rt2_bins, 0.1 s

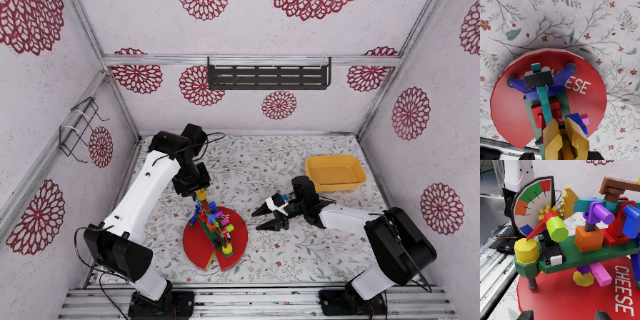R 212 -3 159, -27 95 -17, 96 27 0, 41. L 277 188 245, 13 -11 -99, 39 -91 15, 34. Camera -129 61 885, 64 -1 -77, -1 -100 0

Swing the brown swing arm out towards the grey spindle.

0 128 128 128 128 128 128 138 128 128 128 128 128 128 157
